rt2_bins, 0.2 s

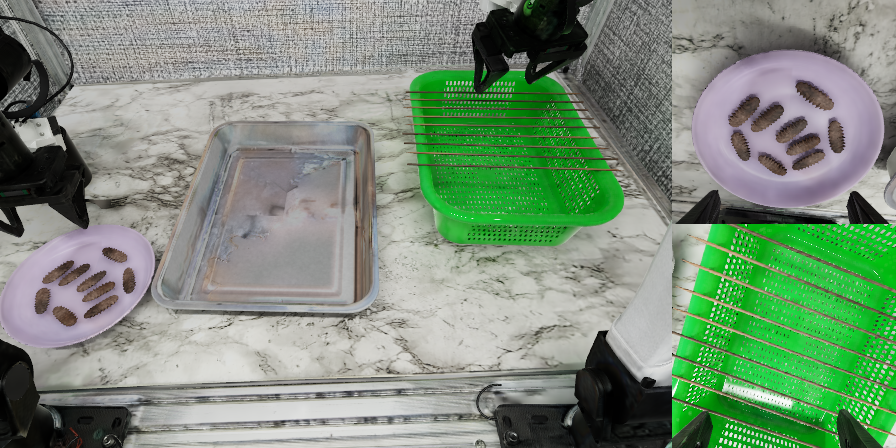R 404 -263 199, 29 9 -95, 28 -96 0, 74. L 222 330 119, -2 0 -100, 15 -99 0, 74. Camera -124 -39 500, 66 2 -75, 0 -100 -2

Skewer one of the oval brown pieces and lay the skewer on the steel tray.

0 120 132 121 130 123 157 75 126 127 122 128 128 153 73
